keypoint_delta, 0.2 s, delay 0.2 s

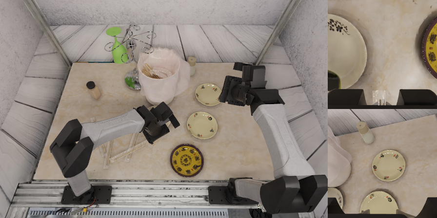R 253 642 422, -9 73 68, 98 19 -8, 45. L -58 809 308, 19 97 14, 50 3 -86, 12. Camera 866, 0 86 51, 100 0 0

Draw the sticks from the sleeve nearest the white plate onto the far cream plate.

R412539528467537422428559365 L479476500417503451425505443
